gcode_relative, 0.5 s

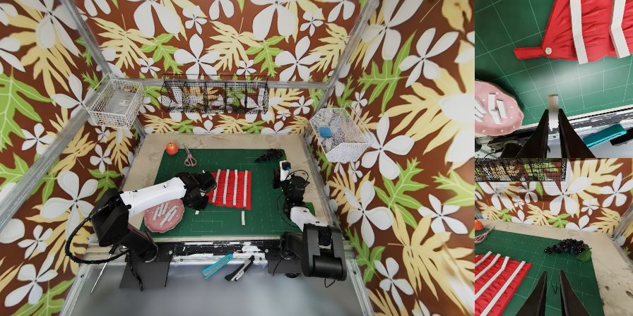R 344 -283 156, 95 24 -21, 24 -97 0, 20. L 182 101 81, 0 1 -100, -30 -95 -1, 12. Camera -119 -60 880, 60 -3 -80, -2 -100 2

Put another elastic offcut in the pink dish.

T1 G91 G1 X0.0 Y0.0 Z0.0 A0.0 B0.0 C0.0 S19.4
T2 G91 G1 X11.5 Y72.7 Z-6.2 A-0.1 B-0.1 C-0.4 S0.0
